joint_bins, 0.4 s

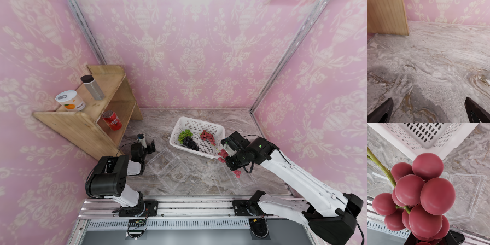R joints 37 70 67 -78 2 14, 175 -182 174, 15 6 -99, 38 -92 0, 24. L joints 4 95 18 52 1 -1, 374 326 58, 92 4 -40, 5 -100 3, 95. Camera -53 66 798, 63 0 -77, 0 -100 0

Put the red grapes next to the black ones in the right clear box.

132 109 92 144 129 141 54 128 128 128 128 128 128 255
